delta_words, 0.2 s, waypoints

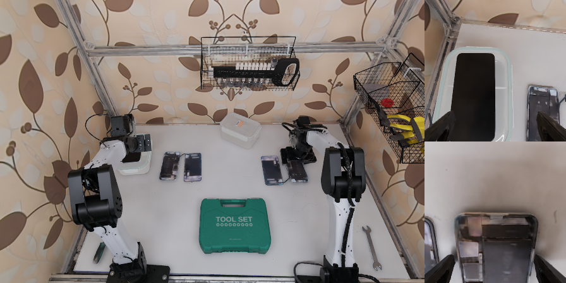R 331 880 636, -1 99 17, 100 0 4, 91. L -342 753 655, -6 75 66, 100 -1 10, 90. Camera 893, -3 75 66, 100 4 0

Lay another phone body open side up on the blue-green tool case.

R open 1 L right 0 tipaway 0 open 1
